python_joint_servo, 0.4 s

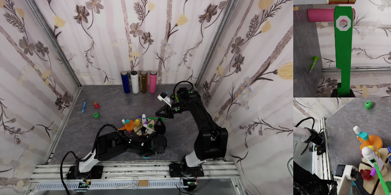R joints 4 88 78 -80 -65 -53, 249 -132 257, -6 90 -42, 82 -19 -54, 17. L joints -76 130 76 56 -74 -89, 267 -154 153, 100 -8 1, -1 0 100, 11. Camera -141 -59 877, 64 -1 -77, -2 -100 0
right.servo_j([0.065, 1.528, 1.361, -1.396, -1.131, -0.926])
right.gripper.move(0.017)
left.servo_j([-1.334, 2.275, 1.322, 0.971, -1.288, -1.550])
left.gripper.move(0.011)

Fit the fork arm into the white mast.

left.servo_j([-1.329, 2.249, 1.306, 0.968, -1.295, -1.563])
left.gripper.move(0.000)
